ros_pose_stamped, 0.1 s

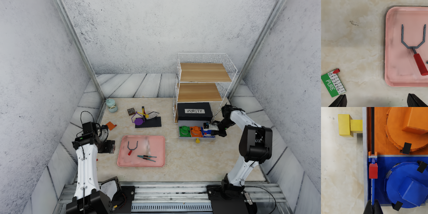R 331 -300 74, 1 31 -95, 100 -5 0, 2. L 198 363 157, 32 -1 -95, 0 -100 1, 72. Camera -135 56 890, 66 0 -75, -1 -100 0
right_pose: {position: {x: 0.3307, y: -0.2996, z: 0.0736}, orientation: {x: -0.715, y: -0.682, z: -0.112, w: 0.108}}
right_gripper: {position: 0.0022}
left_pose: {position: {x: 0.1977, y: 0.3633, z: 0.1568}, orientation: {x: 0.987, y: 0.002, z: 0.161, w: 0.005}}
left_gripper: {position: 0.0722}

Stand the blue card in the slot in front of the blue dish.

right_pose: {position: {x: 0.3306, y: -0.2986, z: 0.0735}, orientation: {x: -0.715, y: -0.681, z: -0.113, w: 0.109}}
right_gripper: {position: 0.0259}
left_pose: {position: {x: 0.1977, y: 0.3633, z: 0.1568}, orientation: {x: 0.987, y: 0.001, z: 0.161, w: 0.004}}
left_gripper: {position: 0.0721}
